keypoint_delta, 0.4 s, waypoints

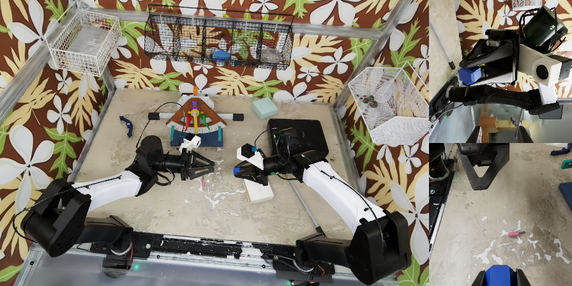R 98 693 369, -85 52 8, 11 3 99, 27. L 4 651 362, 100 2 -7, 2 -100 -1, 33. Camera 876, 2 82 57, 100 -3 0

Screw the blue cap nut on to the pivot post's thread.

R489483487481455527474452474 L501497496498491499501500498
